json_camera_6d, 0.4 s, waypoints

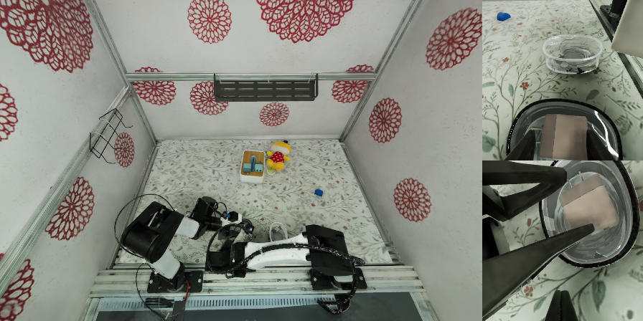R -33 342 797, -11 10 99, 83 56 4, 0. L -1 289 844, 92 26 30, -1 77 -64, 44. Camera 879, 0 -64 -77
{"right": {"position": [-0.033, 0.342, 0.797], "rotation": [0.547, -0.825, 0.142, 0.830, 0.556, 0.039], "gripper": 0.000}, "left": {"position": [-0.001, 0.289, 0.844], "rotation": [0.395, -0.584, -0.709, -0.010, 0.769, -0.640], "gripper": 0.044}}

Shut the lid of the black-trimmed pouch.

{"right": {"position": [-0.036, 0.339, 0.797], "rotation": [0.544, -0.829, 0.131, 0.832, 0.553, 0.047], "gripper": 0.000}, "left": {"position": [-0.012, 0.314, 0.857], "rotation": [0.463, -0.619, -0.634, 0.024, 0.724, -0.690], "gripper": 0.044}}
